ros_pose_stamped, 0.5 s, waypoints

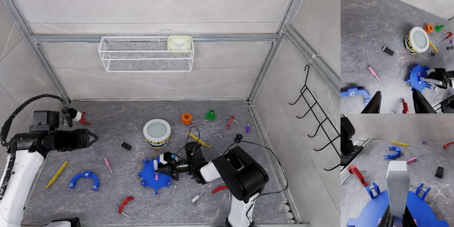R 250 -5 81, 2 97 -26, 100 -1 2, 14. L 298 251 249, 53 -42 -74, -9 -89 44, 44. Camera -120 -51 885, 65 -1 -76, -2 -100 0
right_pose: {position: {x: 0.2501, y: -0.0052, z: 0.0812}, orientation: {x: -0.561, y: -0.561, z: -0.437, w: 0.424}}
right_gripper: {position: 0.0139}
left_pose: {position: {x: 0.2982, y: 0.2513, z: 0.2489}, orientation: {x: 0.932, y: 0.021, z: 0.279, w: 0.231}}
left_gripper: {position: 0.0436}

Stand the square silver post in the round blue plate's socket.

right_pose: {position: {x: 0.2501, y: -0.0173, z: 0.0834}, orientation: {x: -0.563, y: -0.558, z: -0.438, w: 0.424}}
right_gripper: {position: 0.0258}
left_pose: {position: {x: 0.3050, y: 0.2535, z: 0.2071}, orientation: {x: 0.955, y: 0.080, z: 0.221, w: 0.183}}
left_gripper: {position: 0.0383}
